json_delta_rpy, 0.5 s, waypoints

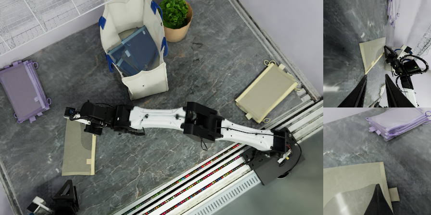R 434 236 17, 46 59 -66, 78 -62 -1, 0. L 232 361 73, 75 -45 -49, 42 -24 87, 39. Camera 102 87 1010, 22 -13 -97, -51 -86 0

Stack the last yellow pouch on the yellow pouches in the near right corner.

{"right": {"position": {"x": -2.1, "y": -3.3, "z": -11.1}, "rotation": {"roll": -1.1, "pitch": 1.1, "yaw": 0.0}}, "left": {"position": {"x": 24.6, "y": 2.2, "z": -15.1}, "rotation": {"roll": 2.4, "pitch": -2.7, "yaw": 0.9}, "grip": 0.40}}
